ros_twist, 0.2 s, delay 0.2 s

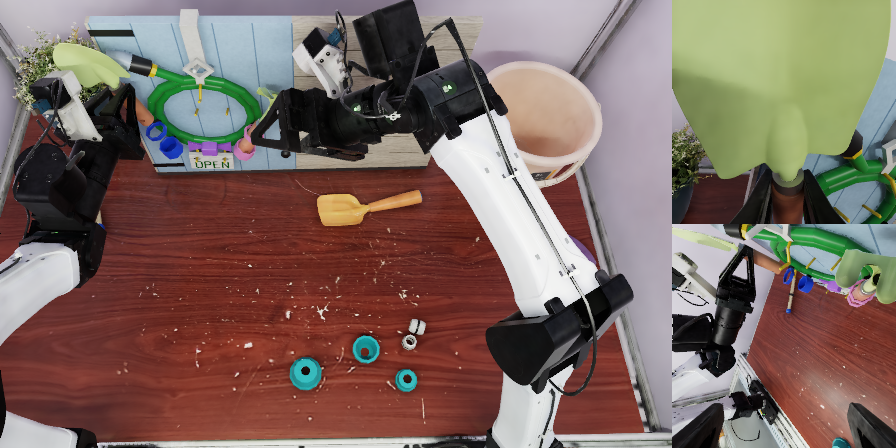R 375 18 322, 13 77 -62, 36 -62 -70, 87. L 486 258 273, 98 -19 8, -21 -94 27, 21. Camera -7 -7 861, 44 -6 -90, -2 -100 5

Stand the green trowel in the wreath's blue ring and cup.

right_twist: {linear: {x: 0.000, y: 0.000, z: 0.000}, angular: {x: 0.00, y: 0.00, z: 0.00}}
right_gripper: {position: 0.087}
left_twist: {linear: {x: 0.001, y: -0.001, z: -0.002}, angular: {x: 0.00, y: 0.01, z: -0.01}}
left_gripper: {position: 0.000}
